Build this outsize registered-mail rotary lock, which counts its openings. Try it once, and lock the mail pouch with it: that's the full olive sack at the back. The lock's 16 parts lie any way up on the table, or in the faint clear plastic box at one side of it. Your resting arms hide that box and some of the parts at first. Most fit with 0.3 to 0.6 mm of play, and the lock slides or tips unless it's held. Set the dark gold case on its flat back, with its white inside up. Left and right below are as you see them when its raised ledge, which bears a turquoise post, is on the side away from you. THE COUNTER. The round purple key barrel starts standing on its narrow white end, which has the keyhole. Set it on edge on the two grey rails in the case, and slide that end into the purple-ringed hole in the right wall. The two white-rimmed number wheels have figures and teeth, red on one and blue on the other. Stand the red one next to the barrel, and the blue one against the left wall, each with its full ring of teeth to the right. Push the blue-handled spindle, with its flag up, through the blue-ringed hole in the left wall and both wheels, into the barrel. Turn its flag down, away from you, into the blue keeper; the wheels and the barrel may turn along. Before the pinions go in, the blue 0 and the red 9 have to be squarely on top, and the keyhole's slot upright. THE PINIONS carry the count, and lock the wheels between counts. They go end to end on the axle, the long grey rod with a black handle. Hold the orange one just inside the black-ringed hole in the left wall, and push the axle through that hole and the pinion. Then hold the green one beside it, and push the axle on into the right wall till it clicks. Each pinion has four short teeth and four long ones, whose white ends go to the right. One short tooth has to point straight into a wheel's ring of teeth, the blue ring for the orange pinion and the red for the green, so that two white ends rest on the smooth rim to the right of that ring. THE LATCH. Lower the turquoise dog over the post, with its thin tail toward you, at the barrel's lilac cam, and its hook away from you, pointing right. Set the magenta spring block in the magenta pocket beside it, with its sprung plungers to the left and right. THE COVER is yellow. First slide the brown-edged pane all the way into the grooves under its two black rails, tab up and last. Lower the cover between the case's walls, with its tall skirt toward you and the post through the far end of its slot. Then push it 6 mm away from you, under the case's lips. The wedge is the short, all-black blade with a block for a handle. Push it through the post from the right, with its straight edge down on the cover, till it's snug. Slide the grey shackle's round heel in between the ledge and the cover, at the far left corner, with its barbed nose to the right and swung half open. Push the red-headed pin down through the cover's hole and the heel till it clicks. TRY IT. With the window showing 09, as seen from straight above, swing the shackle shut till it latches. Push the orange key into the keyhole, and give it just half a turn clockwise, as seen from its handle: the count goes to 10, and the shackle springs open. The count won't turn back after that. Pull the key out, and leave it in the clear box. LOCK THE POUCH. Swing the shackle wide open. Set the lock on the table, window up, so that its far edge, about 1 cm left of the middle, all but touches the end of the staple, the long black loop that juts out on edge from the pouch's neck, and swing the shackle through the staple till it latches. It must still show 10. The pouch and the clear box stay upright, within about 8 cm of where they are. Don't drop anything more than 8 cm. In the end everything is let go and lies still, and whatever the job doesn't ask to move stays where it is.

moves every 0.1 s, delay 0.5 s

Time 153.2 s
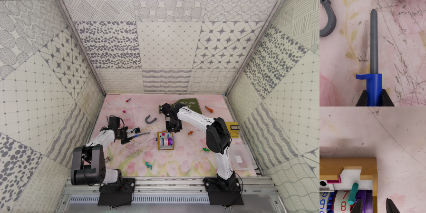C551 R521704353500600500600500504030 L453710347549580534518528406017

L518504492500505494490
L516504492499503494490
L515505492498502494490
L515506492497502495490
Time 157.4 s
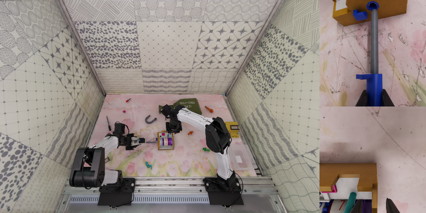C551 R521709354499600500600501504030 L464715339560575527503532405017

R501507499
R501506499
R501505499
R501505498
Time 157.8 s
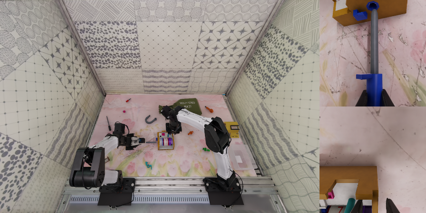C551 R521711354499600501600501504030 L464715339560575527503532405017

R501505498
R501504498
R501503499
hold
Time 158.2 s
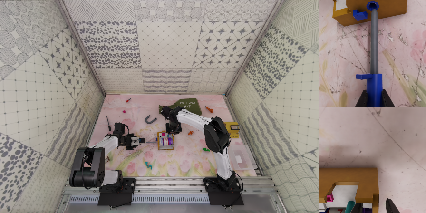C551 R521712354499600501600501504030 L464715339560575527503532405017

hold
hold
hold
R500499500500501500471
